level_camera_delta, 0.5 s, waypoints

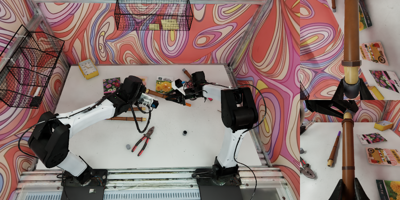R 97 728 519, -96 28 0, 0 -1 100, 19. L -38 662 523, 29 55 78, -43 81 -41, 21. Camera 854, 1 82 57, 100 -1 0

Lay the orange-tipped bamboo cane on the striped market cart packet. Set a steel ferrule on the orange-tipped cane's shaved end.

R500500501500500499481 L504502493518465517479
